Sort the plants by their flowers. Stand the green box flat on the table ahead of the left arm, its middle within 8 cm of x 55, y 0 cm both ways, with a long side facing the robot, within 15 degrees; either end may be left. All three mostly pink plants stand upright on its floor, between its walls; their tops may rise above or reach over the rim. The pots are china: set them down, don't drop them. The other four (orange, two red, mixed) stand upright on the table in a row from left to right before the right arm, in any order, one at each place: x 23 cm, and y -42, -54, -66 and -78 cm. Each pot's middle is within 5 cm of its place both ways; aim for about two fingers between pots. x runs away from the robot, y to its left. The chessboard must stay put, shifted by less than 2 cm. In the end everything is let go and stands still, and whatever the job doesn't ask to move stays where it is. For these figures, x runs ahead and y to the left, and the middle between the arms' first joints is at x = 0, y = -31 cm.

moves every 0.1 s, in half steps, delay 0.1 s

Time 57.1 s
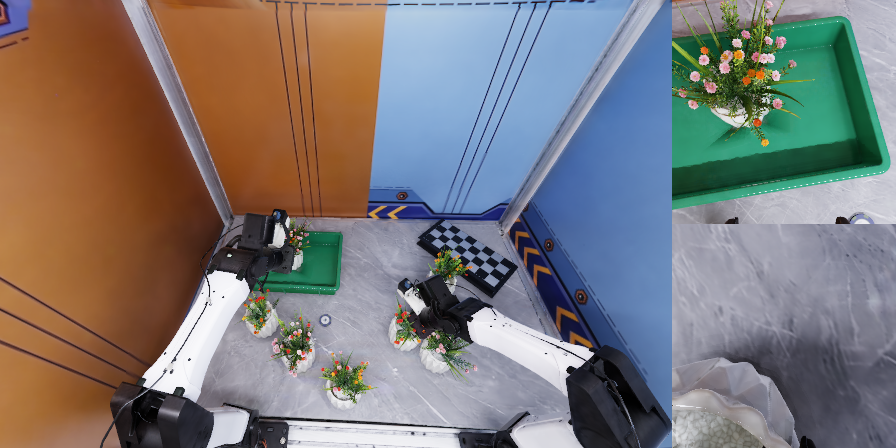C547 R554697338485591540583490554011 L461649363516575564597499477043

R501500499500500500490
R501500499500500500490
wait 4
R508482486493500496490
R514462474487500493490
R515422476487500493490
R511380486493502496490
R511350503501504501490
R517338511507506504490
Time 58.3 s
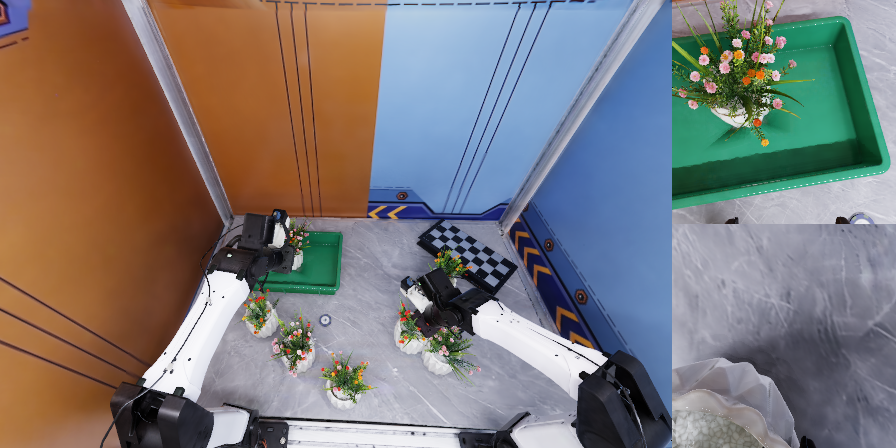C547 R556686336489594533583490554011 L461649363516575564597499477043

R533358512509510506490
R543380511506512506490
R554408514506516506490
R560422519507516504490
R564444523509518506490
